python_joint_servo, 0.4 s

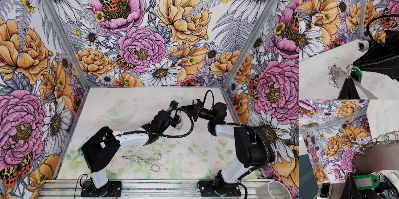R joints 2 96 40 61 -67 111, 364 -137 223, 35 94 2, -25 11 -96, 1. L joints -53 102 60 31 -14 -2, 350 -96 214, 77 -61 -19, -63 -78 -1, 2. Camera -138 58 886, 65 0 -76, 0 -100 0
right.servo_j([0.030, 1.678, 0.692, 1.059, -1.177, 1.937])
right.gripper.move(0.001)
left.servo_j([-0.925, 1.782, 1.053, 0.535, -0.239, -0.038])
left.gripper.move(0.002)

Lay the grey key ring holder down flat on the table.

right.servo_j([0.027, 1.669, 0.691, 1.057, -1.174, 1.936])
right.gripper.move(0.000)
left.servo_j([-0.921, 1.775, 1.036, 0.588, -0.217, -0.037])
left.gripper.move(0.000)
